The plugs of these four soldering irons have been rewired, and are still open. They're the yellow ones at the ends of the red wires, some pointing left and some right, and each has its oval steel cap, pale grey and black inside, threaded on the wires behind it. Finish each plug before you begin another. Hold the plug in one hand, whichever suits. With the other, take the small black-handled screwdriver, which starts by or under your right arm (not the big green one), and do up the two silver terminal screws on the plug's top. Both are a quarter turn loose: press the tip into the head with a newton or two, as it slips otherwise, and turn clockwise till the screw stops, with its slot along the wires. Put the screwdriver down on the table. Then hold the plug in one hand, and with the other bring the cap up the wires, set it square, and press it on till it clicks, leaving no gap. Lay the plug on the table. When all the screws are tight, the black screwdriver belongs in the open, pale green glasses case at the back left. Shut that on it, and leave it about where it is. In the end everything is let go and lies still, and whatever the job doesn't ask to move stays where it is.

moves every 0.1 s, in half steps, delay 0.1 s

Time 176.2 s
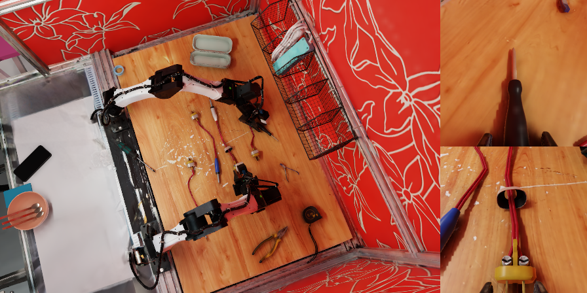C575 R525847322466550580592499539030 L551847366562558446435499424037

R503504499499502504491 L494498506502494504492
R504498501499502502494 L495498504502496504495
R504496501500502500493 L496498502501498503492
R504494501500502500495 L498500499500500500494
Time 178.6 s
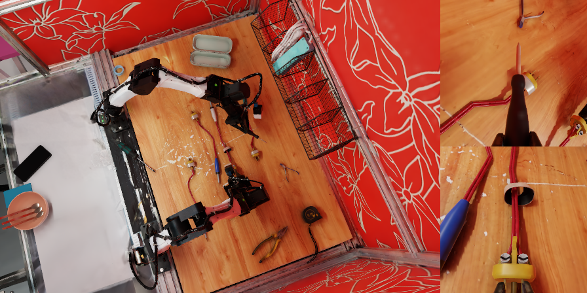C575 R521845320483558580590475536014 L532826355551566444472452417019

R503476502501504455500 L422440448439448556490
R504474501501506455500 L426436449440448554490
R504474501501506455500 L429436451440448554490
R506474502500506460500 L432440450440450554490
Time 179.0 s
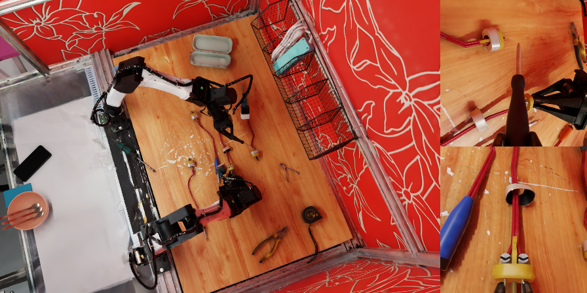C575 R519843319496561579584458536014 L515819346544566439515427433019

R509476504501504465500 L434444452438450555490
R512480503502504472500 L440450453438448555490
R511484502502502479500 L444452454439448553490
R509486501503502485500 L456466454439448553490
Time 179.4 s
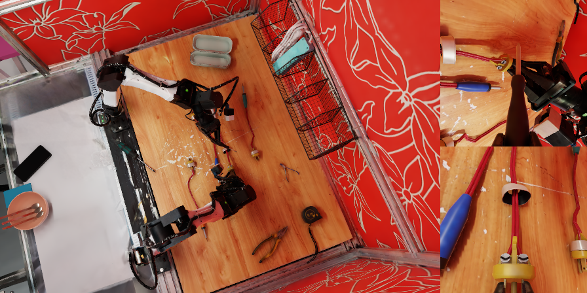C575 R519842319503561579580450535014 L503815340540563433548424457018

R506486502502502487500 L465478455440448551490
R503486502502500489500 L496502466443452546490
R503486502501500491500 L525518476448456540490
R503486502501500491500 L540514486461468522490
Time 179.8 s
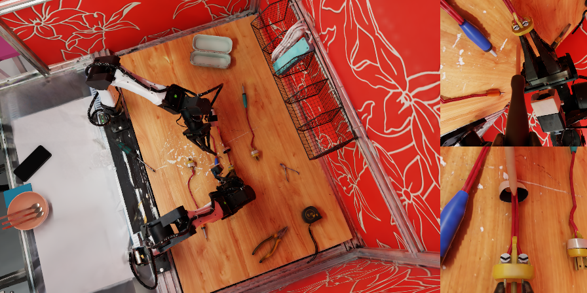C575 R520841319506560579578448534014 L494817334539557428577437493018

R502492501502500494500 L541516489475480510490
L530512494484490502490
L524506497489494498490
L518504498492498497490
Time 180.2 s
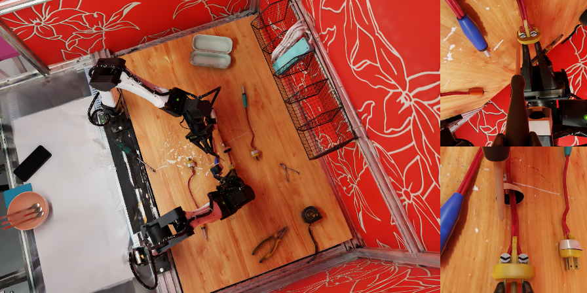C575 R520839319507560580577445534014 L497818333542553426581441504018

L517506499495498497490
L514508500
L514508500
L512506500
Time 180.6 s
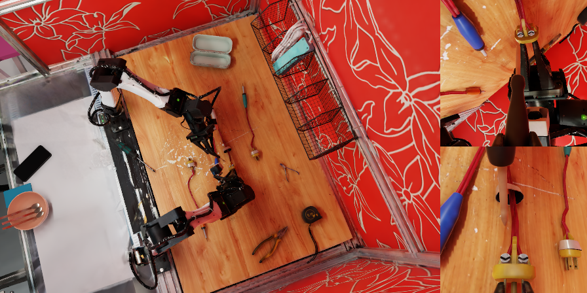C575 R520839319507560580577445534014 L498819332542552426581441505018

L507502500
L504500501
L503498499
hold
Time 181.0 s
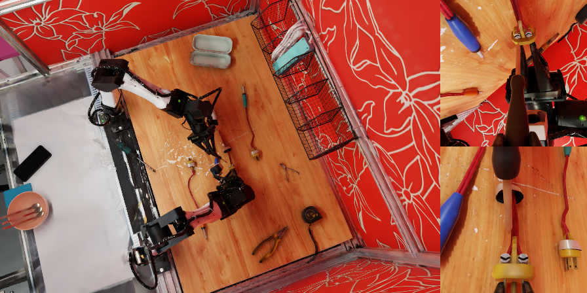C575 R520839319507560580577445534014 L499819332543550425580440506018

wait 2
L501504496
L501504491
L506508480
L514510471499500497490
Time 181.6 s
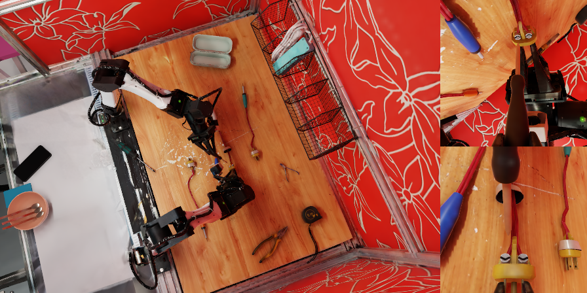C575 R520839319507560580577445534014 L499820332543551425580441506018

L517510463
L522506467
L526494479500498493490
L529486488501498491490
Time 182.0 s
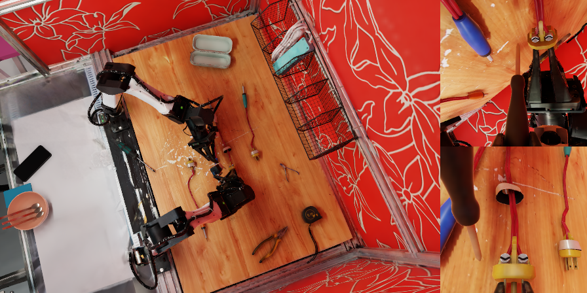C575 R520839319507560580577445534014 L499825326540552424582443504018

L528480494501496491490
L521480497501496491490
L516482498503496492490
L516484498502498494490
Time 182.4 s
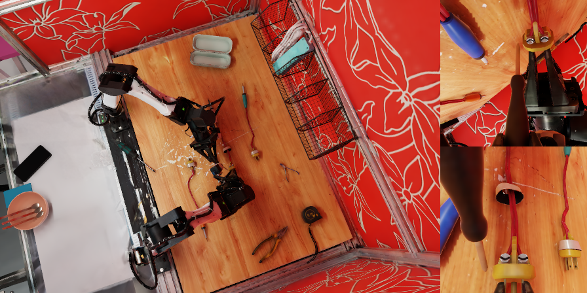C575 R520839319507560580577445534014 L500825326541551424581442505018

L514484497502498494490
L514484497502498494490
L511488498502498494490
L510490499
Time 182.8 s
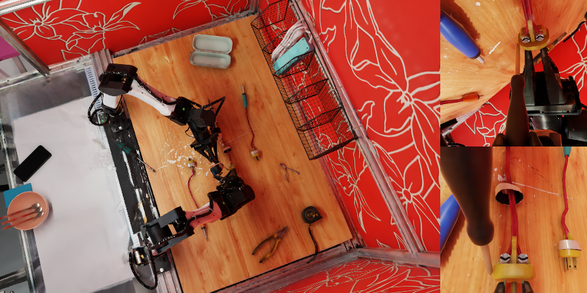C575 R520839319508559580576445534014 L501824325541551424581441505018

L508492503
L508492503
L506494502
L506494502
